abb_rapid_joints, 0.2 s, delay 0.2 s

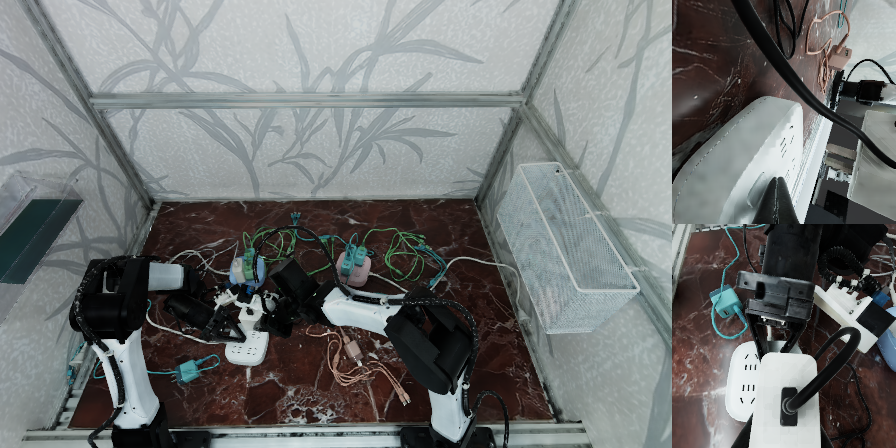R joints 51 109 70 -10 -25 -23, 253 113 103, 5 73 -69, 99 -11 -5, 31. L joints 2 121 62 -66 55 38, 238 172 39, -31 -83 -47, -14 -45 88, 0. Camera -113 -64 902, 64 -1 -77, -1 -100 0
T_ROB_R: MoveAbsJ [51.2,109.0,70.0,-9.9,-24.9,-22.7], vmax, fine, tool0;
T_ROB_R: g_MoveTo 30.5;
T_ROB_L: MoveAbsJ [1.8,120.8,61.8,-65.6,55.1,38.5], vmax, fine, tool0;
T_ROB_L: g_MoveTo 0.0;

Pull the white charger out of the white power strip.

T_ROB_R: MoveAbsJ [53.9,104.8,74.8,-31.2,-13.7,-12.0], vmax, fine, tool0;
T_ROB_R: g_MoveTo 17.1;
T_ROB_L: MoveAbsJ [1.9,121.9,61.8,-60.9,47.8,38.6], vmax, fine, tool0;
